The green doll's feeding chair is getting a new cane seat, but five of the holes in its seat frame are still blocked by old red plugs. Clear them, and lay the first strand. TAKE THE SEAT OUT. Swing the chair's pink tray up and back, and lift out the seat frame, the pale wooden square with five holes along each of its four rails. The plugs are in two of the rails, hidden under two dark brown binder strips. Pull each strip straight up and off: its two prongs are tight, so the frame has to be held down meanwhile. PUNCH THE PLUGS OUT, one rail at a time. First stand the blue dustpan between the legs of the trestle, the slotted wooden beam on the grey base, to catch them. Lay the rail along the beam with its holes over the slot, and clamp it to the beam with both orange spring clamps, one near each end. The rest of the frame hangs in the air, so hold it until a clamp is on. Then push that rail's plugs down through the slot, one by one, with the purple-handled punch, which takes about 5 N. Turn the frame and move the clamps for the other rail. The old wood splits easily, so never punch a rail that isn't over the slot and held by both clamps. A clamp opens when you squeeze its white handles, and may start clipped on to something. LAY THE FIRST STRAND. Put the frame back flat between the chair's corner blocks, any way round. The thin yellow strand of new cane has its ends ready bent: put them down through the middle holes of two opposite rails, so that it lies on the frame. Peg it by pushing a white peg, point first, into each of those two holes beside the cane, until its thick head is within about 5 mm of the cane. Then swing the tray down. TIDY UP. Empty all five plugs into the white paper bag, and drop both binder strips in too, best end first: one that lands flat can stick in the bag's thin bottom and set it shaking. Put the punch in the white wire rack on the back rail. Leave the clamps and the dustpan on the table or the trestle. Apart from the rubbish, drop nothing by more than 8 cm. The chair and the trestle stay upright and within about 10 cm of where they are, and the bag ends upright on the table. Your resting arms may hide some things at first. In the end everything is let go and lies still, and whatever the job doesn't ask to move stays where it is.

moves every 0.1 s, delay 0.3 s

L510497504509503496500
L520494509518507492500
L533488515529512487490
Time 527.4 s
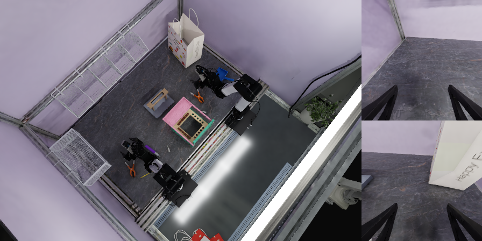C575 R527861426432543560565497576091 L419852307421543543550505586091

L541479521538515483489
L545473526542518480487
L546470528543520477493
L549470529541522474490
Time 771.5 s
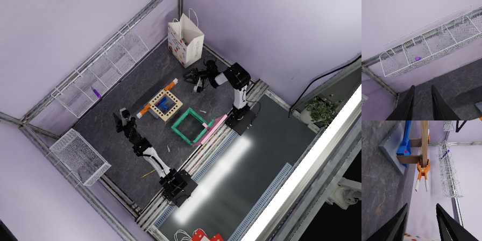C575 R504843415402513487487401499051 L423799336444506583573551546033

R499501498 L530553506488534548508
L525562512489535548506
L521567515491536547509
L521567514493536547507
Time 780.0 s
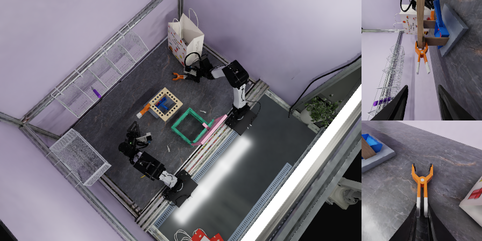C575 R511875428419558502503501600018 L433846336514507599499600493053

hold
hold
R501501500500500500514
R501501500500500499509
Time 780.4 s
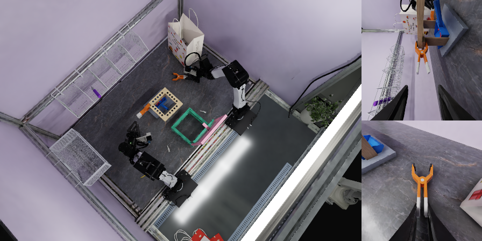C575 R511875428418558501502502600018 L433846336514507599499600493053

R500500500500500499531
R500500501501499500519
R500500501501499500535
R500500501500499500523
R500499501500500500511
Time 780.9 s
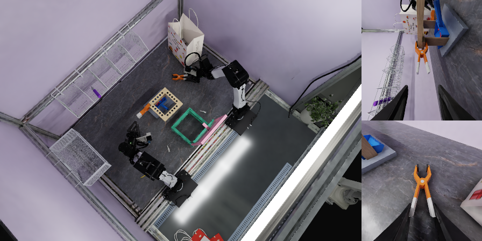C575 R511875428419558501502502600052 L433846336514507599499600493053

hold
R507489500
R515479499
R513464488497504495500
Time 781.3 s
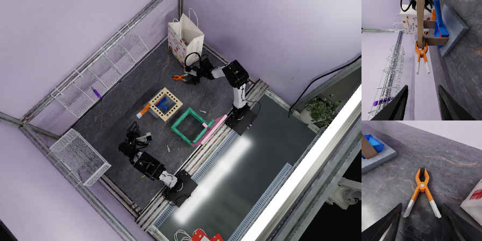C575 R511876428418558501502502600074 L433846336514507599499600493053

R508452476494506491500
R496448457488512483490
R488454444481518476490
R484458440478525471489
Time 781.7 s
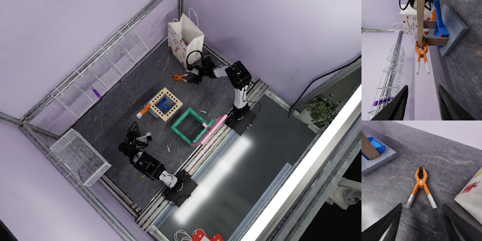C575 R515867427420560502504503600074 L433846336514507599499600493053

R488462442478531468494
R492467445483536468493
R495470446489539469500
R495475449496540471495
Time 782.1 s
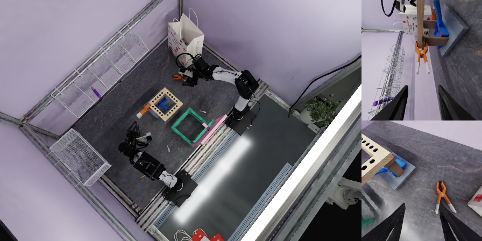C575 R503848404435576498518518597059 L433846336514507599499600493053

R494480454500540472500
R499488467504537475500
R504489478506533479500
R513493492507526484500
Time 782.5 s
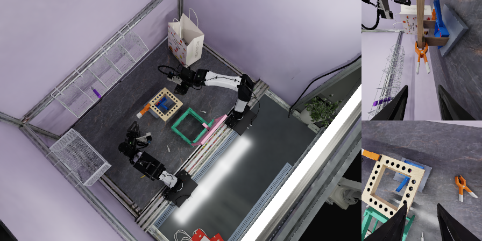C575 R495837384452588505543519588053 L433846336514507599499600493053

R515494500507520488500
R515496506506514492500
R512497507505510495500
R508497506505507497500
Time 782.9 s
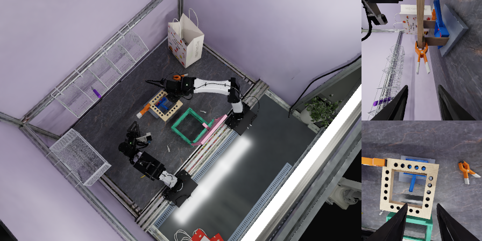C575 R492834375469594515563509577053 L433846336514507599499600493053

R505497505505505498500
R503496504505504499500
R502496504505503500500
R501496503504502500500
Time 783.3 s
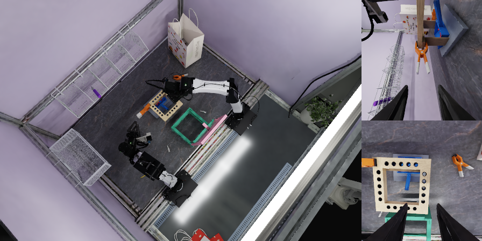C575 R495834376474595517568506573053 L433846336514507599499600493053

R501497503503501500500
R501497503
R500499501
hold
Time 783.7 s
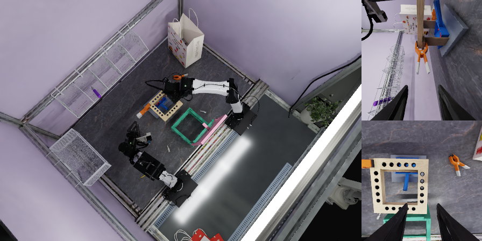C575 R495833376475594521569503572053 L433846336514507599499600493053

hold
hold
R497509503499500501500 L503501508501500499500
R494518506 L505501516503499499500
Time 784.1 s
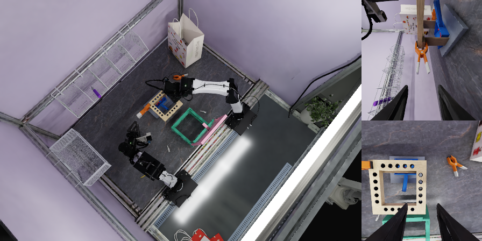C575 R495833377475594522570502572053 L433846336514507599499600493053

R491527508499501501500 L506501521505498499500
R491529508 L505497522507498500500
R491525508 L500491517508498502500
R492522507498500501495 L497487515508497503500
R493520506498500501495 L496485515508497504500
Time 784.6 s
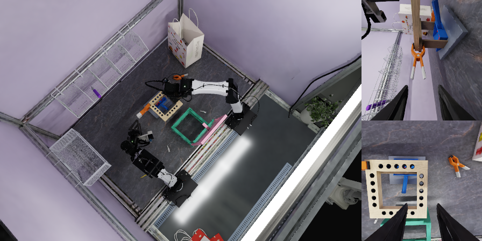C575 R494837378475594522570502571053 L436851340514506599503600493053

R495516504 L497485513507498504500
R496517503 L497487512505498503500
R498517502 L498488513505499503500
R499517502 L499488515504500503500
